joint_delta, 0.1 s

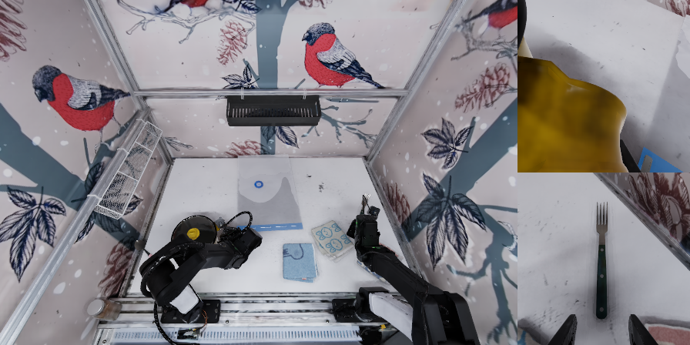R joints 1 62 19 4 26 19, 290 -369 80, 70 -41 -59, -50 -86 1, 42. L joints -46 92 30 -2 -55 -70, 286 200 44, 76 39 -51, 53 -83 17, 22. Camera -98 64 897, 64 0 -77, -1 -100 0

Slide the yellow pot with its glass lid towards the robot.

R500500500500500500499 L500500500499500501478
